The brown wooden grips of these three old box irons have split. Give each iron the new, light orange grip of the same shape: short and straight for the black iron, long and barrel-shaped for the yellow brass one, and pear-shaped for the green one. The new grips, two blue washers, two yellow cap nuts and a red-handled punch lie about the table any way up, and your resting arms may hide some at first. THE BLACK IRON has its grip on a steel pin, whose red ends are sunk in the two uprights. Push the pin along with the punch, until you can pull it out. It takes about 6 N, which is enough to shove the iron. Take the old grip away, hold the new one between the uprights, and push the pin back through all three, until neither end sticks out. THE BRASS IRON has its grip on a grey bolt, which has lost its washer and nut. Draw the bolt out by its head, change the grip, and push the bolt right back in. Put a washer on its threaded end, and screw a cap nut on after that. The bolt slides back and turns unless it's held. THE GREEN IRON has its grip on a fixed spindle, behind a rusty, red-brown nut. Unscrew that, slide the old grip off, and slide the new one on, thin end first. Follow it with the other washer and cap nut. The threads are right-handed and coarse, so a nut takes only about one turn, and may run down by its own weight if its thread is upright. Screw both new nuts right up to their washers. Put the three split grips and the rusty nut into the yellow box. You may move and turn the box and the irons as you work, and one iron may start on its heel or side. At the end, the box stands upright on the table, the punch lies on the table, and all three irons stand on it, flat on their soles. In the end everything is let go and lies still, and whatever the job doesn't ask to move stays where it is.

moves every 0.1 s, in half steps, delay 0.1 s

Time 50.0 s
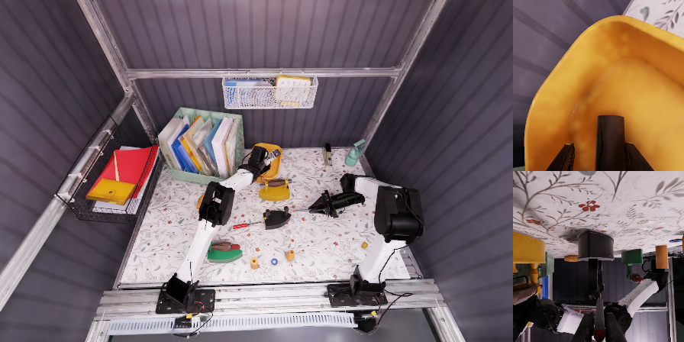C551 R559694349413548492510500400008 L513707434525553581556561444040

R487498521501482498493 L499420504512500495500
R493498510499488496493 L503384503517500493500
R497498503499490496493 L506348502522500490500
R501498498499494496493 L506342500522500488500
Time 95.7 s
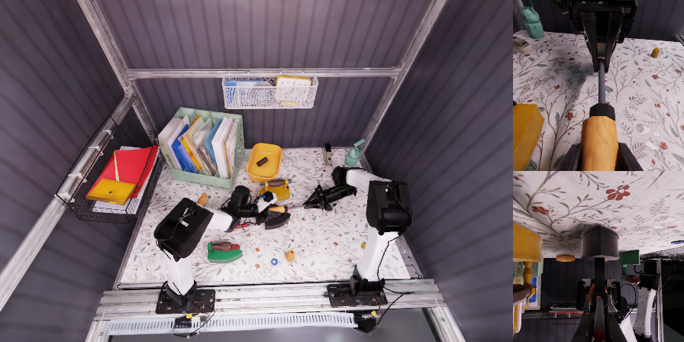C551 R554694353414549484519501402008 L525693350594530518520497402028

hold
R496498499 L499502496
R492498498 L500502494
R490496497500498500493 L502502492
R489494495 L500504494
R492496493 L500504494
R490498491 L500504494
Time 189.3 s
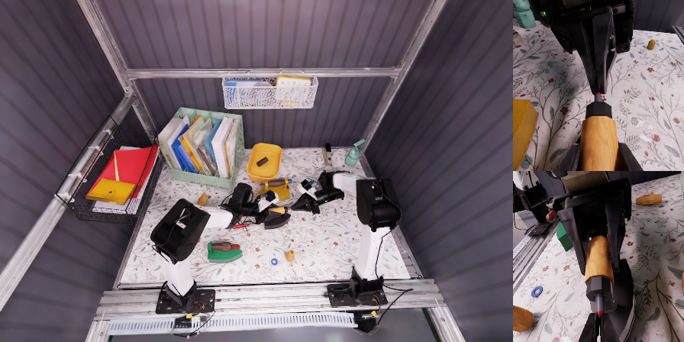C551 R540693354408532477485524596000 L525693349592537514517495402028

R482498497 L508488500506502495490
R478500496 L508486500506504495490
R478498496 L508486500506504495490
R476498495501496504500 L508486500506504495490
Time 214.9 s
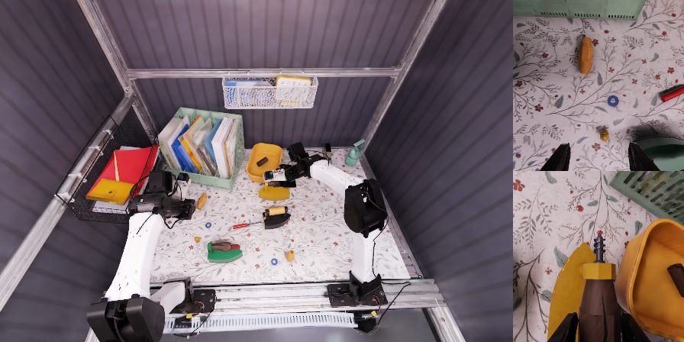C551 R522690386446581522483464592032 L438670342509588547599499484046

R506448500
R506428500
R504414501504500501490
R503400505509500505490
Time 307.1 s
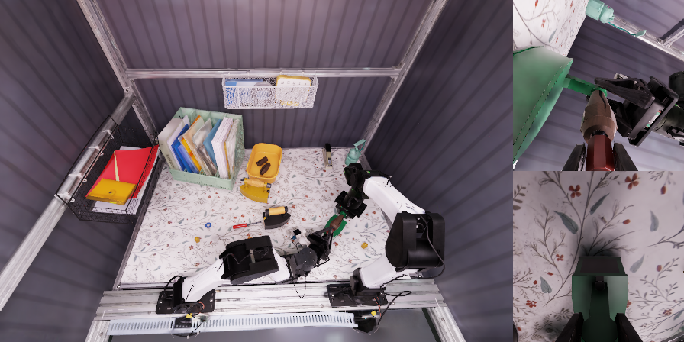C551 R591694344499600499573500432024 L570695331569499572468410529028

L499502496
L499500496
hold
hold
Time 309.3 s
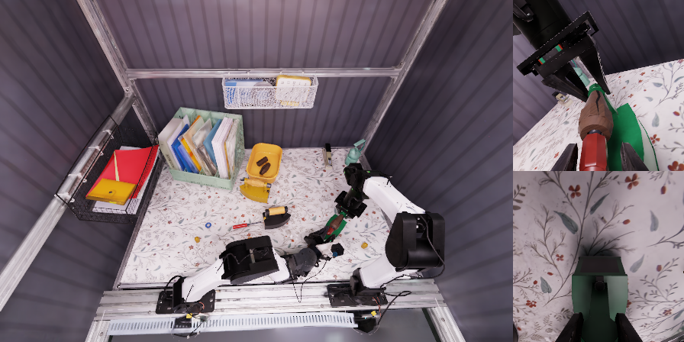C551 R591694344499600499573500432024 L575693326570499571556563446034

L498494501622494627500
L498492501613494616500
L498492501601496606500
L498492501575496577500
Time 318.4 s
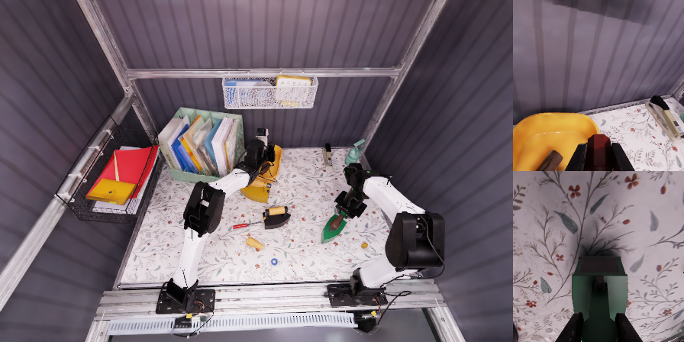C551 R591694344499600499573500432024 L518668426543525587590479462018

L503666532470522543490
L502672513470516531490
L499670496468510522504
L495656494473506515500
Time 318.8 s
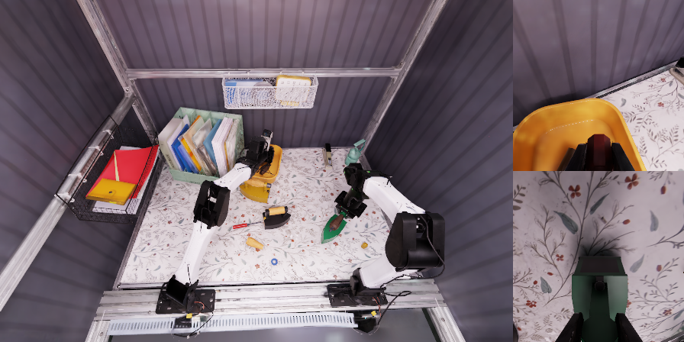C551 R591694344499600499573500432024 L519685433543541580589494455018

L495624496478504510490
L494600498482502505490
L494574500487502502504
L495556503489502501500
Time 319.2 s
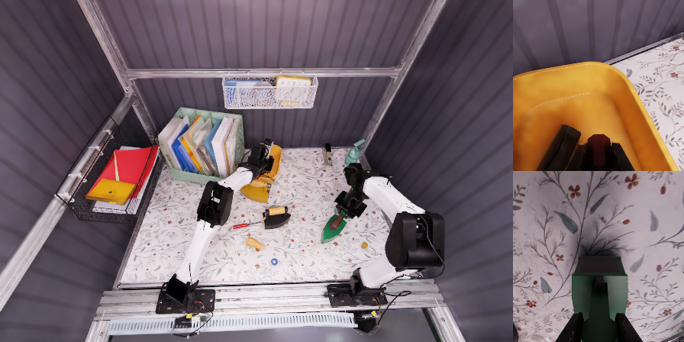C551 R591694344499600499573500432024 L519699432542550576589496454018

L495546503492502500490
L495546503492502500490
L493546502491500501504
L493546502491500501500
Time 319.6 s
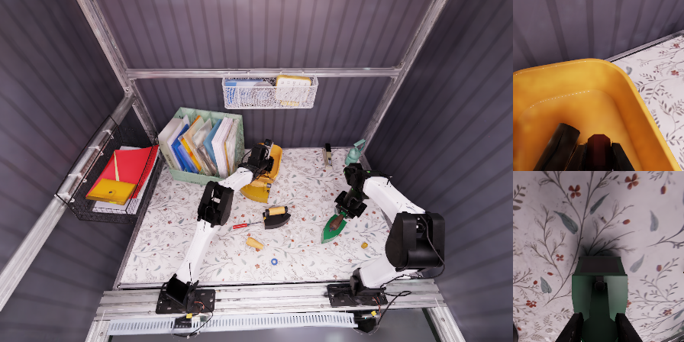C551 R591694344499600499573500432024 L519700432542550575588495454018

L493542502491500501490
L493532502494500500490
L496514501496500499504
hold
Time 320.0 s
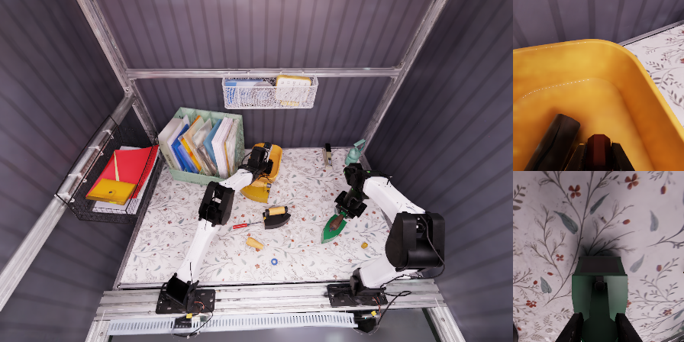C551 R591694344499600499573500432024 L518706432542554573588495454018

L502496501501500498490
hold
L500496500500500500504
L500496500
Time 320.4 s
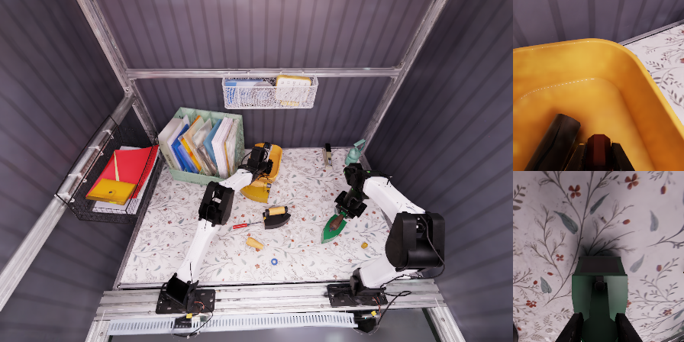C551 R591694344499600499573500432024 L518706432542554573588494453018

L500496500500500500490
hold
L500498500500500500504
L500498500500500500514
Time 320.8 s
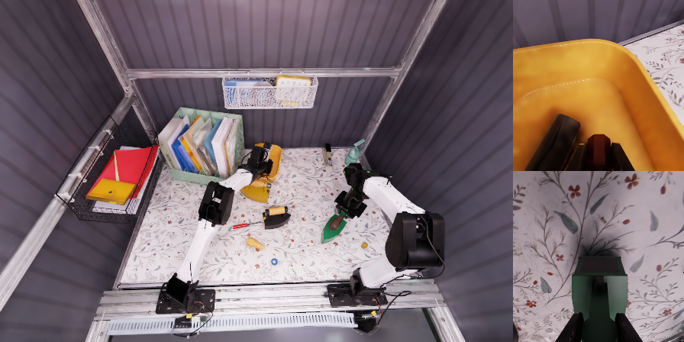C551 R591694344499600499573500432024 L518706432542554573588494453018

L500498500500500500513
L500498500500500500509
hold
hold
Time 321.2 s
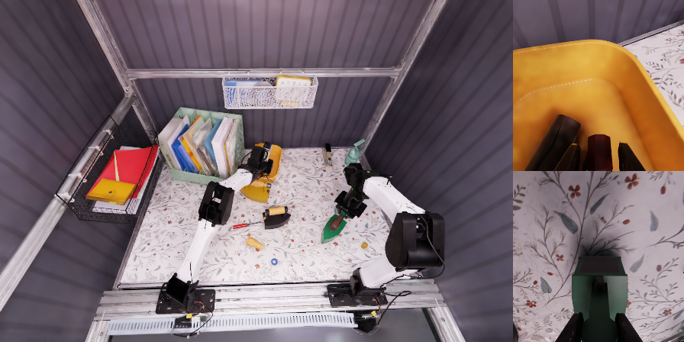C551 R591694344499600499573500432024 L518706432542554573588494453030

hold
L499486502502500499500
L501476502
L501446504507500496500
L503418505512500493500
L507376504522500488527
L513330506532500485527
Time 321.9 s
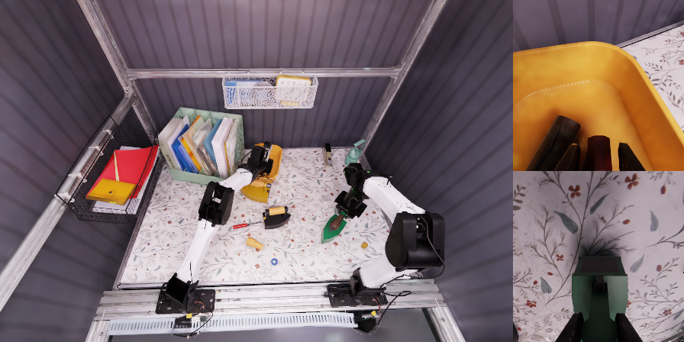C551 R591694344499600499573500432024 L518705432542553573588494453037

L522302490549498477514
L527294473561498471500
L534328431567496466500
L545354399570496461500
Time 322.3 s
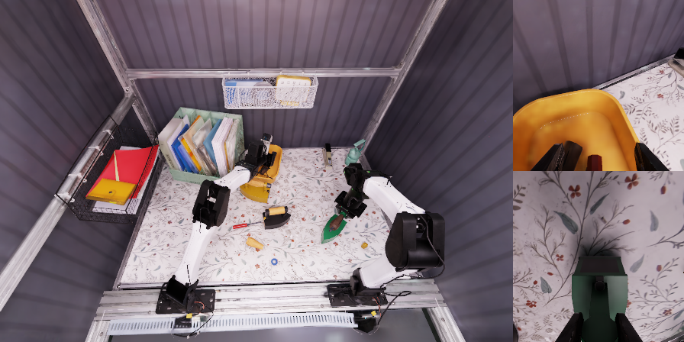C551 R591694344499600499573500432024 L519684430546536581588495452057

L543376365570494456500
L533374349572492449500
L523372342562490448500
L515370340552488447500
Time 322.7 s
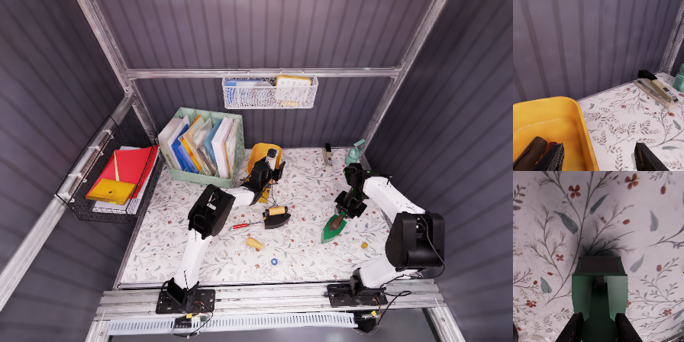C551 R591694344499600499573500432024 L527680407551511585586495449057

L526370341534492456500
L536380342519496466500
L551400346502500480500
L563426348492504491500
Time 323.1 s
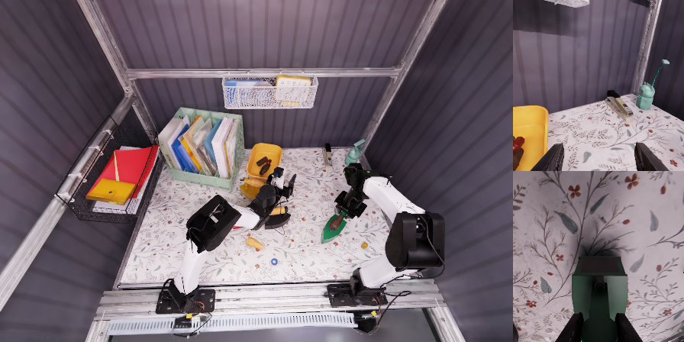C551 R591694344499600499573500432024 L536669381553493585584488447057

L573474355484508505500
L580522361477510520500
L579570371474510530500
L577590377477510535500
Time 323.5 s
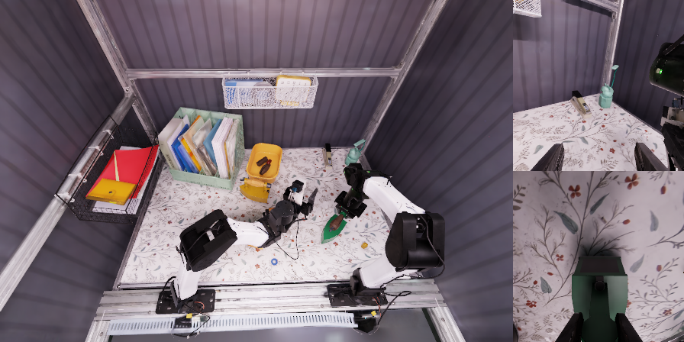C551 R591694344499600499573500432024 L552662356561498579578486439057

L572598388481510534500
L571612396486510533500
L557622415488508534500
L545616428491506531500
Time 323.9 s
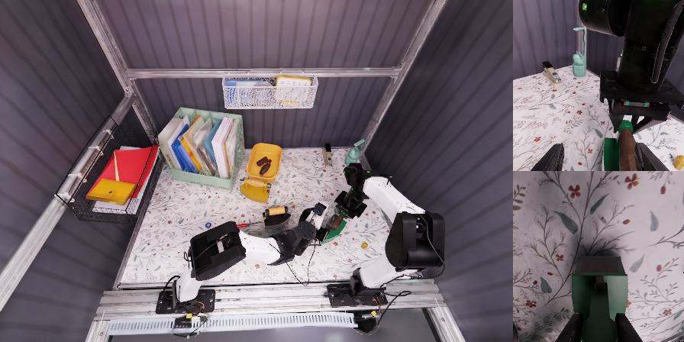C551 R591694344499600499573500432024 L567675336569514571573492432057

L527580454494502521500
L515546471498498512500
L504520487501496504500
L498508493
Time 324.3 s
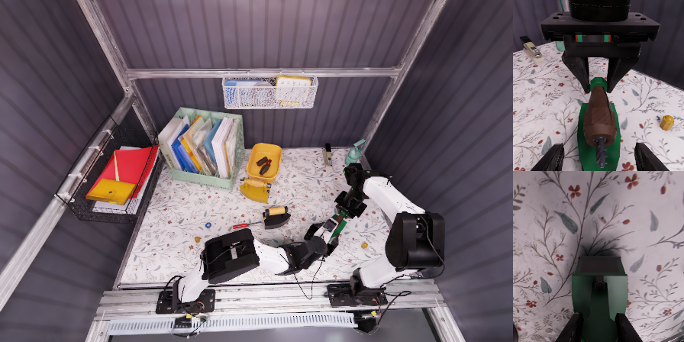C551 R591694344499600499573500432024 L573688328570524568570497429057

L495506496
L495506496
L495506496
L495506494
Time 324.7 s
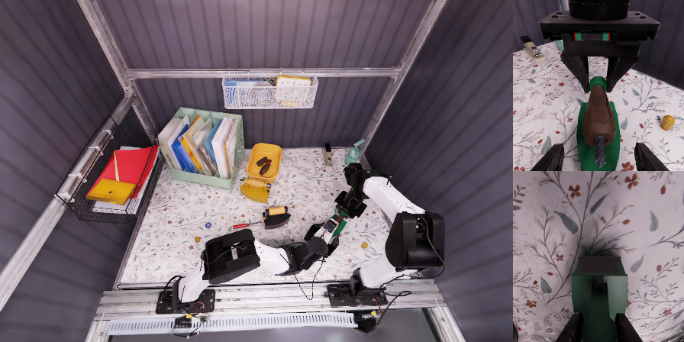C551 R591694344499600499573500432024 L573688328569524568571498429057

L497506495
L497506497
L496506499
L498504501
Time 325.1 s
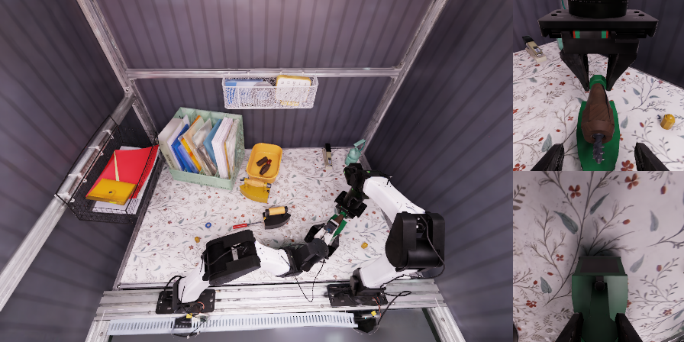C551 R591694344499600499573500432024 L573689328568524569571498430057

hold
hold
hold
hold
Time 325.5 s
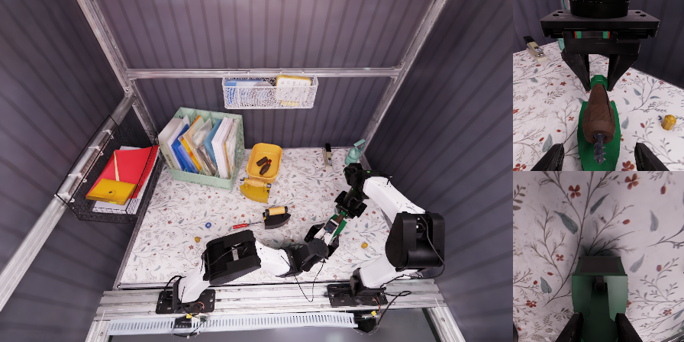C551 R591694344499600499573500432024 L573688328568524569572498430057

hold
hold
hold
hold
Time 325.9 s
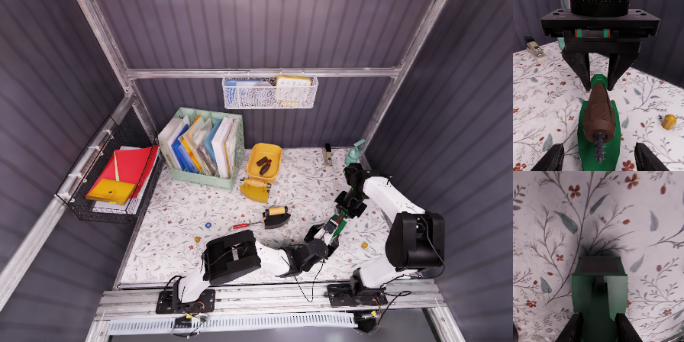C551 R591694344499600499573500432024 L573689328568524569572498430057

hold
L505506510498500501500
L511512518497500503500
L524512530
L538506539
L538498541
L533496535500500500500
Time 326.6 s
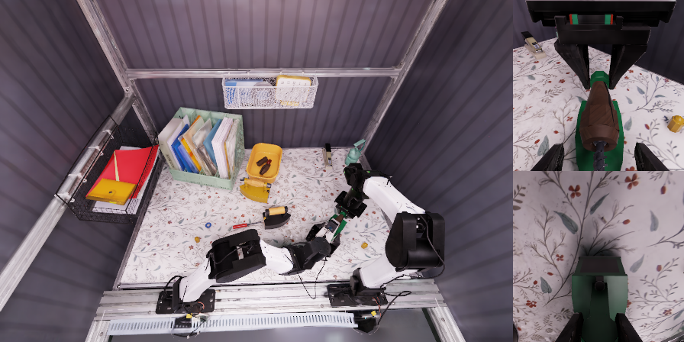C551 R591694344499600499573500432024 L576692331567525570573498431057

L521496521
L515496511
L508496507
L508492507
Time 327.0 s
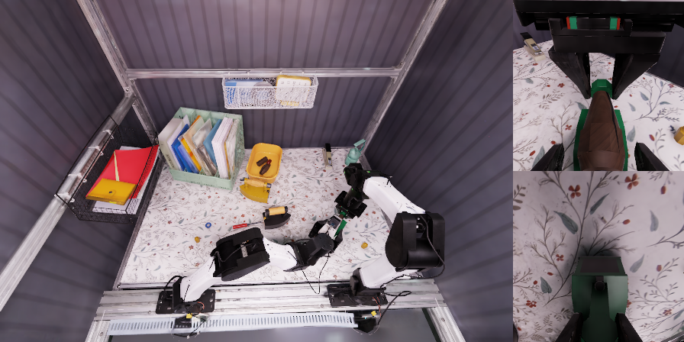C551 R591694344499600499573500432024 L578692334566525570573498432057

L508492507
L508492507
L506494506
L503498505
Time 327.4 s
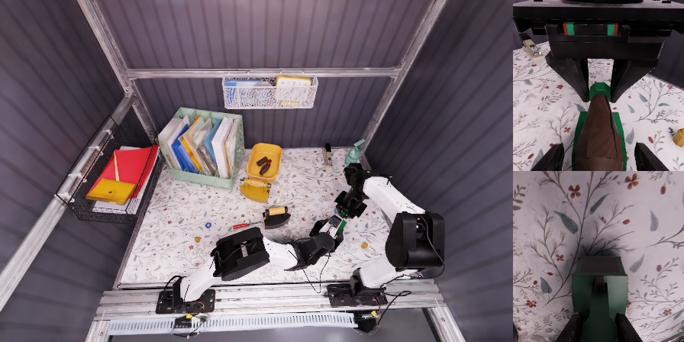C551 R591694344499600499573500432024 L579692334567525570573498431057

L499502502499500502467
L500502500499500502467
L500500500500500500483
L498500501500498500492
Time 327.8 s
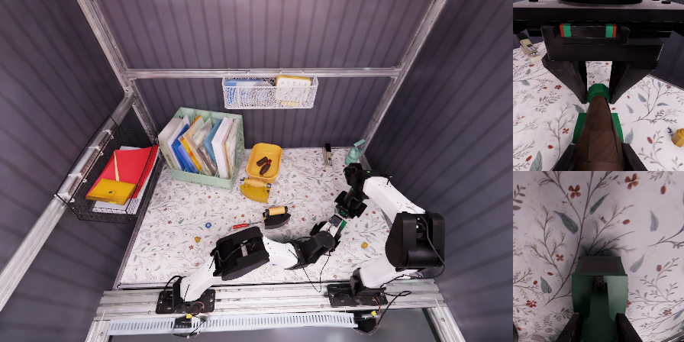C551 R591694344499600499573500432024 L580692335568526569572497430033

L498498499500498500492
L498498501500498500492
L494496494
L490494484501498496490
L476494470
L458496460
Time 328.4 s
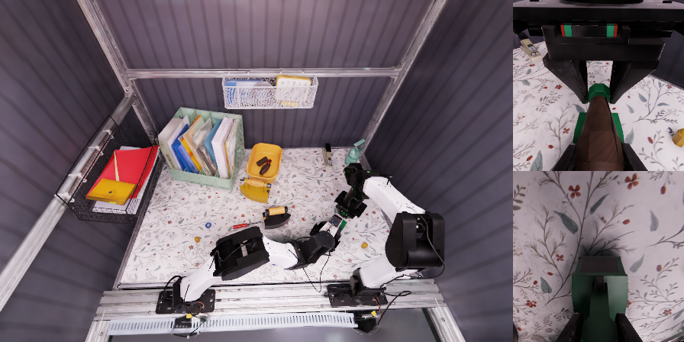C551 R591694344499600499573500432024 L579692334568526569572497431033

L445496448
L438496441
L438496441
L443496447
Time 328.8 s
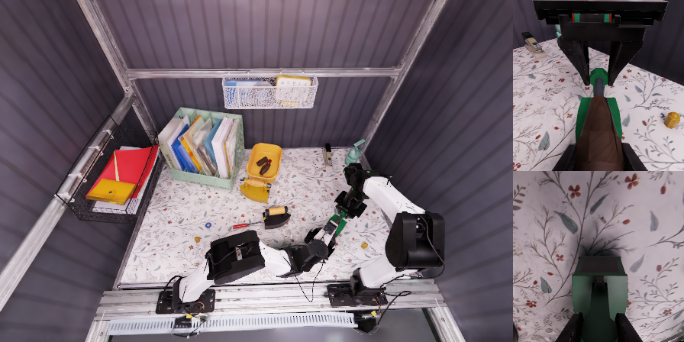C551 R591694344499600499573500432024 L573692327568524569572498431033

L454496459
L463496464498498501490
L466496469
L468496469
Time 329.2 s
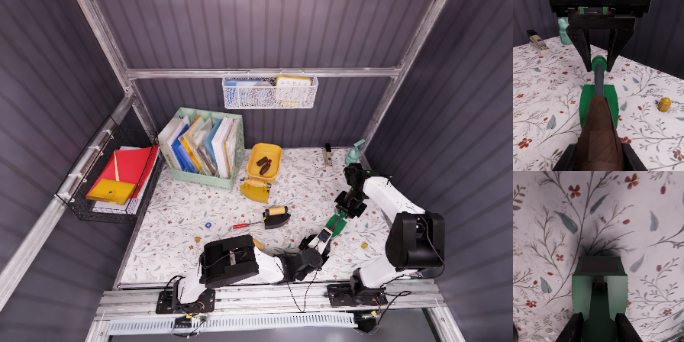C551 R591694344499600499573500432024 L567692321567524570572498431033

L469496472
L472496475
L477496480
L477496478
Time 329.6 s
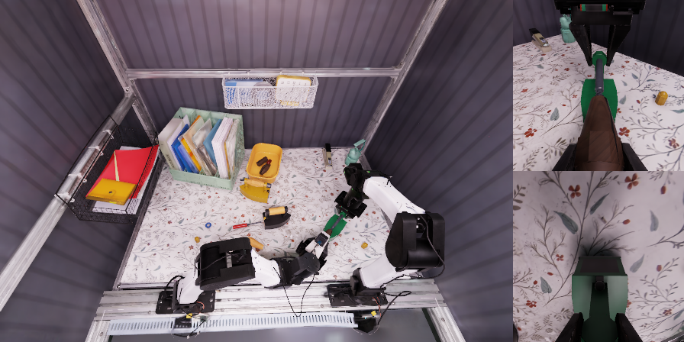C551 R591694344499600499573500432024 L564692319567525570573499431033

L479494479
L478492477498502499490
L482482482
L489472488498500493490
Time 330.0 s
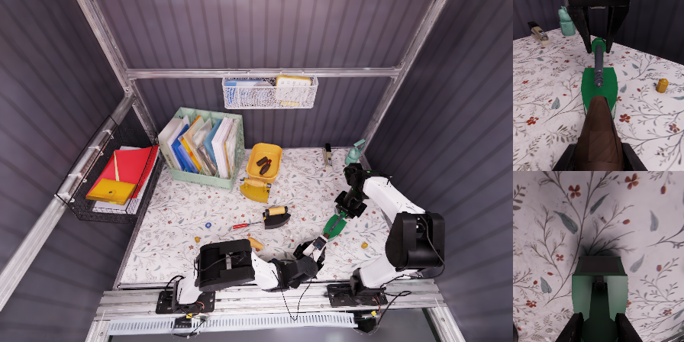C551 R591694344499600499573500432024 L562696316566528569572501431033

L492466491499500491490
L494468492499500491490
L494470492499500491490
L494472492499500491490
